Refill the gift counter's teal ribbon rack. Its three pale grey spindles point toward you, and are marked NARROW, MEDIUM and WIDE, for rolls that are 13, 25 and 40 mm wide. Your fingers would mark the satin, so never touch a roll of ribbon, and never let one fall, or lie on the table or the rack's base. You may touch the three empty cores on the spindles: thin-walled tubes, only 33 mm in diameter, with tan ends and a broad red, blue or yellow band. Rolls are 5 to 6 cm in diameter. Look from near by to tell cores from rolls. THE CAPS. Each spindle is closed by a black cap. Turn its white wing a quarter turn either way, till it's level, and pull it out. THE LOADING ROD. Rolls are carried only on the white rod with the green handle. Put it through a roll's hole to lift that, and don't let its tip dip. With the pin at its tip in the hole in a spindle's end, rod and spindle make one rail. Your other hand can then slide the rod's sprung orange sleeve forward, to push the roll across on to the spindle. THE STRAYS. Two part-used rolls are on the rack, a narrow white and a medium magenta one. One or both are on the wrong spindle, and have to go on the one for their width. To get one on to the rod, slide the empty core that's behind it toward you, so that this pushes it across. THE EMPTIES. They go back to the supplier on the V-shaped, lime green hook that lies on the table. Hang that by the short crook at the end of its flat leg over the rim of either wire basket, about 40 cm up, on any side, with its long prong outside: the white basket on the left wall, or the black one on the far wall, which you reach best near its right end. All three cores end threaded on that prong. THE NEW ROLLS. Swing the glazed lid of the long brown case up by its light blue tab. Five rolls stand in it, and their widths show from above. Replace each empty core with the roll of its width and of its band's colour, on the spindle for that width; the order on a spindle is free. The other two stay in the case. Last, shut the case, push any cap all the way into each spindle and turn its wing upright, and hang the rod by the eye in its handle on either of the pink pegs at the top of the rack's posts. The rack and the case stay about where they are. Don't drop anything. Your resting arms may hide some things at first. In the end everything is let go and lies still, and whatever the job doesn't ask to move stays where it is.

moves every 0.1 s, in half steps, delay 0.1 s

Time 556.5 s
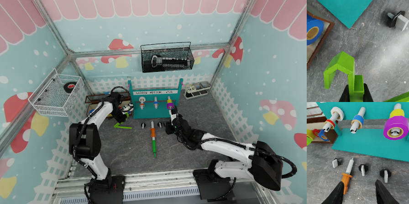C550 R518667349456551574590527535047 L448683362514597518569503427016

R451398449484490527500 L637358513549496431490
R459414457486492523500 L637364513545500429490
R464426464489492519500 L633368515543504429490
R476450474489494513500 L625378517539510432490
R483464481491496509500 L617384514537512434490
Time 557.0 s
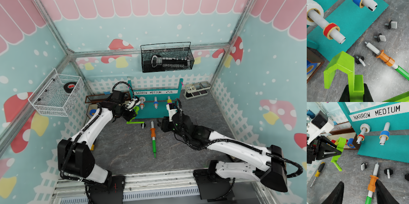C550 R508647341442544568581544540047 L471664361546580539568496427016

R489478487494498504500 L605394513532514440490
R493490489 L598400511532516444490
R497496492 L584408510529516452490
R498498494 L572414507527514456490
R496496496 L554420506522512465490
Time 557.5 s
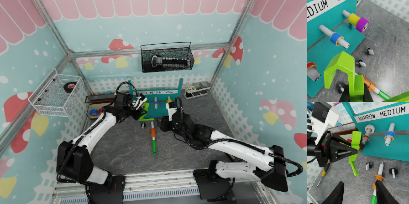C550 R507644340440544567579546540047 L487657362567562541561486422016

R496496496 L542428503520510471490
R496496498 L528436502517506479490
L520446501517504483490
L514450501515504487490
L512450501515504487490
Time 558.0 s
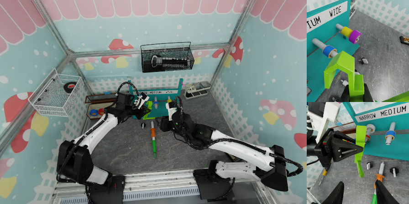C550 R507643339440544566579547540047 L493654362575552541556483419016

L512448501515504489490
L510448503515504489490
L508454501513502491490
L506460500511502493490
L504472502508502495490
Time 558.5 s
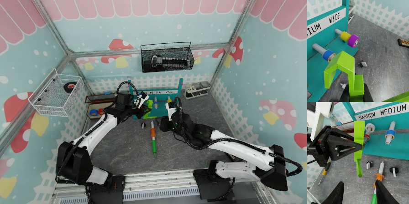C550 R506643339440545566579547539047 L494650362577548542555484418016

L504486504
L502494504
L500496504
hold
hold
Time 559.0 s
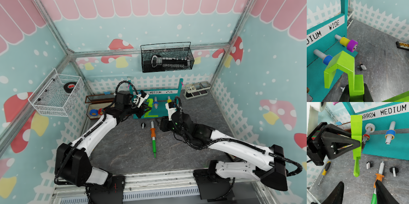C550 R506643339440545566579547539047 L495647362578545543554485417016

L498506502
L498506502
L498506500
L500506500
L500506500
L500506500
R489502509502498502500 L500506500
R479504521 L500506500
R470508530 L498506500
R466508536504496502500 L498506500
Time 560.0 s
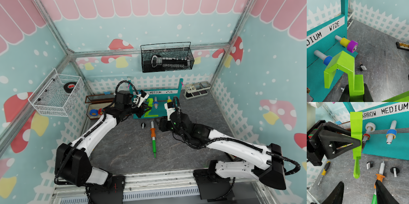C550 R504645340440546566579547539047 L495647362578545543554486417016

R467506538504496504500 L500506500
R471504538506496504500 L500506500
R476502530506496504500 L500506500
R480500525506498502500 L498506500
R489494517506498502500 L500506500
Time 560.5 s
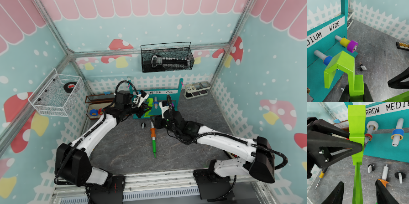C550 R499649346440547565579547539047 L495647362578545543554486417016

R493490514504498502500 L500506500
R499488510 L500506500
R499490510 L498504500
R501494508
R501498508
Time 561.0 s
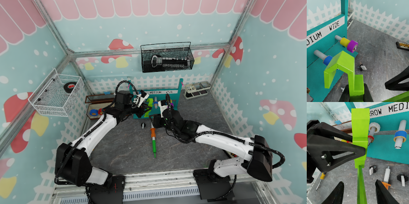C550 R497649347439546565578547540047 L495647362578545543554485417016

R502498506
R500498504
hold
hold
hold
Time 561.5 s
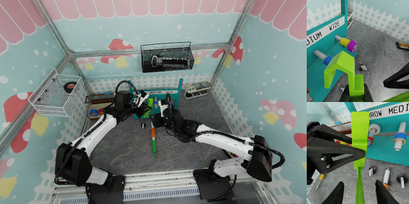C550 R498648348439545565578547541047 L495647362578545543554485417016

hold
R500500500500500500460
R500502500500500500460
R500500500500500500473
R498498498500500502491
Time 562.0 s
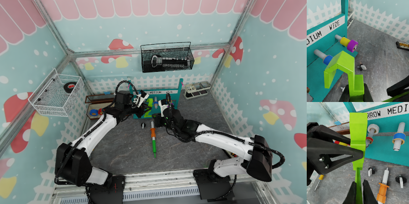C550 R498649348439545565579546541010 L495647362578545543554485417016

R498498498500500502491
R498498498500500502491
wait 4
L500502500500500500528
L500502500500500500528
L500502500500500500522
hold
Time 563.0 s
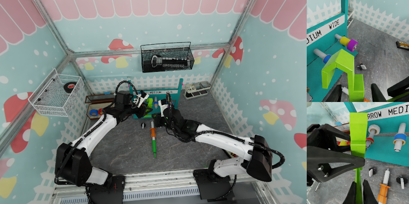C550 R498648348439545565578547541010 L495648362578545543554485417042

R502504498
R502504498
R504504500 L483490489498500500500
R504504500 L465482478498502502500
R504504500 L444468462
R502504498 L427450453
R514508505 L431450455502496498500
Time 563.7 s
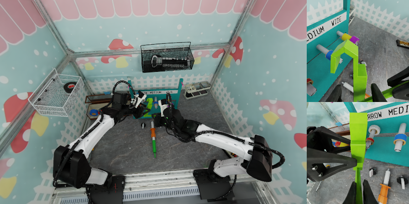C550 R498648348439544565578547541010 L489646360577547543555484418042

R523514512502500498491 L442458462504492500500
R527508522504504494491 L470496476502476502500
R526488530509506493491 L485534487500462504500
R519456543517510489491 L502576496498444504500
R518440557521514483491 L514584505502432504500
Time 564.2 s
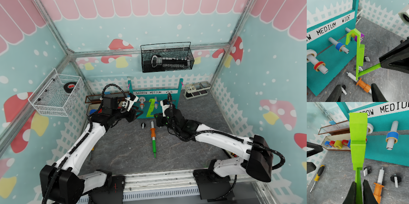C550 R501652351442547566580546538010 L481644355572547551563487423042

R523422582526522478491 L516582505506424504500
R530424596528528472491 L511570509510418503500
R537424609529536464491 L508564505512416501500
R542420615531540460491 L504564498512414499500
R542416615531540460491 L503576486510412501500
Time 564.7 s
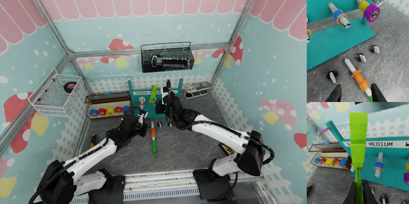C550 R503636368457539581589531532010 L491671346546557568586491450042

R545418611529538460491 L504590474508410501500
R543428599527536462491 L503588462510414503500
R538434591523534463491 L499582456512418503500
R533450580518528469491 L497560462514430503500
R527458574516524473491 L500538470514440501500
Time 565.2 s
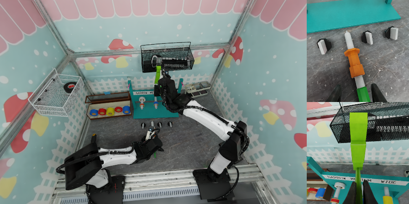C550 R507619389481528594598511516010 L498694333512561578599501485042

R522480566509518479491 L499516482514454499500
R514494563505512484491 L497510488512466503500
R506506559503506488491 L486500497510476505500
R504514554501504492491 L482494503510482507500
R501514550500502494491 L482488507510488507500
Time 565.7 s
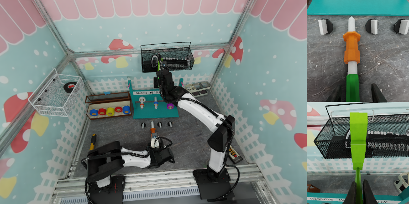C550 R510617402492523597600503507010 L502700328497560580600500504042

R495508548 L485488507510490507500
R493502540 L487488507508492507500
R496500534 L489490507508494507500
R497498522 L492492505506496506500
R495496514 L494494504504498506500
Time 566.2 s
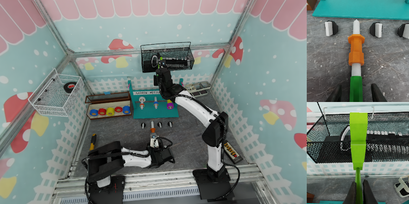C550 R510619409494524597600501506010 L500699329493558581600500508042

R495496510 L496498502
R493494508
R495496508
R495496508
R495498508
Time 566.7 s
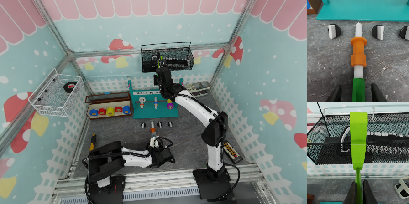C550 R510619410494523597600501506010 L500699329491556582600503509042

R498500506
hold
hold
hold
hold
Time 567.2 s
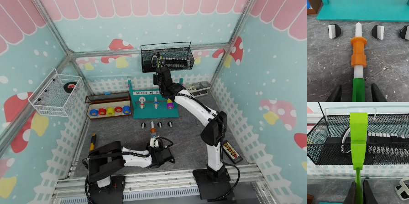C550 R509619411493523597600500507010 L500699329491556582600503509042

R502504502 L505510508500500498500
R502510504498500500491 L509520517500502496500
R502514506 L509534521
R499520508496502502491 L505540518
R502514502500502502491 L497542512
R502508498502502504491 L496538504498500500500
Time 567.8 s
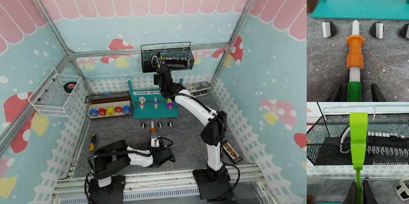C550 R510620411493524597600500507010 L501703332492555583600502508042

R504512496 L498524500
R504520498 L498514500
R504520498506500504491 L498510500
R504512500510500505491 L496510500
R504506500512500505491 L496510500
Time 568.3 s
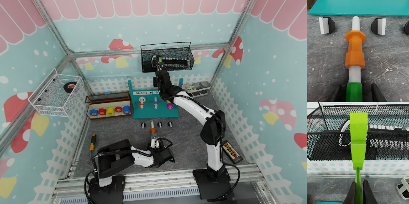C550 R509626412494524597600500507010 L501706332492555583600502508042

R504494500514500507491 L494508498
R504498500512500505491 L494508498
R504512500508502503491 L494508498
R506508500506502500491 L496508496
R506506500 L496506496
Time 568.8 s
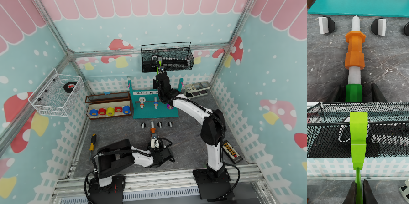C550 R509630413493520598600501507010 L501706332492555583600501509042

R506504498 L496506496
R506504498 L496506496
R506504498 L496506496
R506504498 L496506496
R506504498 L496506496
R506504498 L498506496
R506504498 L498504496
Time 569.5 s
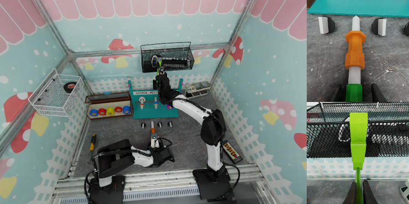C550 R509630413493518598600501507010 L501706332492555583600501509042

R506502498 L498504498
R506502498 L498504498
R506502498 L496504498
R506502498 L496504498
R506502498 L498504498
R506502498 L498504498
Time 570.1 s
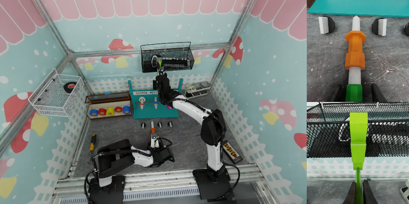C550 R509630414493518598600501507010 L501706332492555583600500509042

R506500498 L498504498
R506500498 L498504496
R506500498498500500540 L498504498498502502460
R506500498498500500540 L498504498498500502460
R504500498498500500537 L498502498498500502480
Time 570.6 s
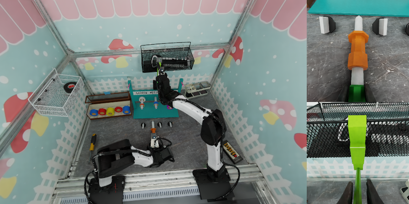C550 R509631414494518598600501506034 L500707332492555583600501509021

R494494494500498500510 L500502498498500500480
R489492491500496500506 L500502498498500500480
R491490491
R494490494
R494490496
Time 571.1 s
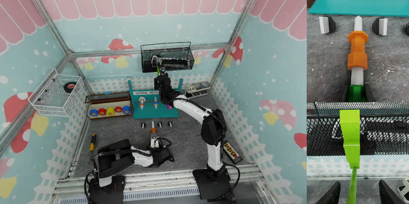C550 R511632414495519598600500505058 L500707332492555583600501509021

R496488476 L500480498504500500490
R497488458502500502500 L500456498508500501490
R500486438 L498432500514500501490
R503478430506504504500 L500410502520498499490
R495494431510506505500 L500390506526498494490
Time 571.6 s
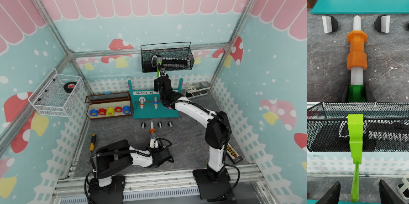C550 R510630409493519598600500508058 L499706331491556582600504508021

R484514435514508507500 L501372512535496488490
R470546444518508507500 L477376510535494486490
R463568449520510507500 L450390505533492486490
R471578456522512507500 L414412500529492490490
R477576460521512509500 L394424497527492492490
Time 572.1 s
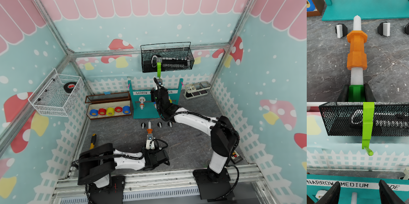C550 R505637392491514599600500509058 L491698326493556583600506504021

R486586467521512509500 L390430503525492492490
R490602469520512507500 L395432511525492492490
R496618472516510505500 L403438515523494492490
R502620470514510505500 L407444516518496493490
R508610476514508507500 L413448516517500493490
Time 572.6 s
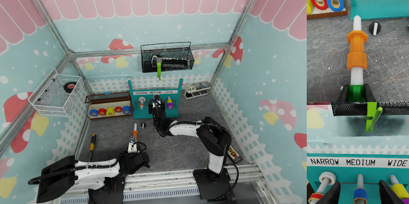C550 R502655383493505600600501507058 L466696321492556583600507504021

R513602481512508507500 L419450517514500495490
R511582487510506505500 L427452517514502497490
R511570489506506500500 L433454517514504499490
R507544492504506500500 L441454518514506499490
R506532494 L449452519516506497490
